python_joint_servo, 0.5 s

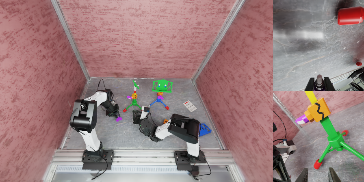R joints 65 115 40 65 38 39, 285 63 113, 88 45 -14, 32 -79 -51, 33. L joints -5 104 66 -62 30 -17, 269 200 68, -19 -47 -86, 30 -86 41, 16. Camera -120 75 863, 63 -2 -78, 0 -100 3
right.servo_j([1.134, 2.002, 0.690, 1.132, 0.662, 0.681])
right.gripper.move(0.033)
left.servo_j([-0.091, 1.820, 1.159, -1.080, 0.515, -0.300])
left.gripper.move(0.016)

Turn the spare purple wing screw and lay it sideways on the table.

right.servo_j([1.249, 1.954, 0.748, 0.909, 0.742, 1.144])
right.gripper.move(0.032)
left.servo_j([-0.092, 1.753, 1.042, -0.806, 0.851, -0.496])
left.gripper.move(0.000)
